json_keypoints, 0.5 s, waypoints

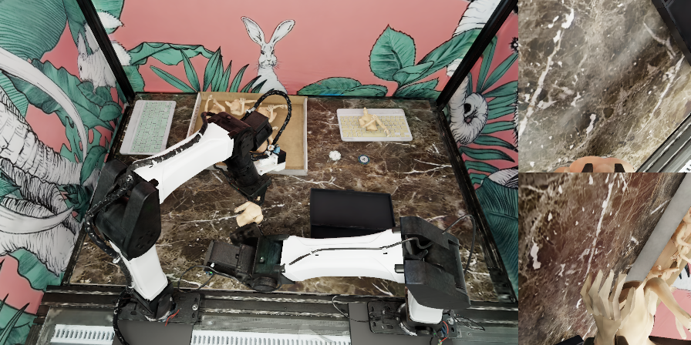R 161 90 118, 71 16 -69, 57 44 69, 11. L 242 73 135, -16 -29 -94, -67 -67 32, 13. Camera -119 46 831, 54 3 -84, 5 -100 -1
{"right": {"points": [76.5, 70.9, 200.1, 152.5, 83.3, 106.8, 170.2, 97.0, 128.2]}, "left": {"points": [261.3, 107.2, 248.2, 230.6, 61.5, 140.4, 253.0, 83.9, 129.6]}}

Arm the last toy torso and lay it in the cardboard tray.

{"right": {"points": [81.2, 83.4, 205.5, 166.7, 105.6, 123.8, 177.3, 112.8, 139.2]}, "left": {"points": [241.8, 103.6, 251.6, 200.6, 58.2, 148.0, 213.1, 71.2, 139.3]}}
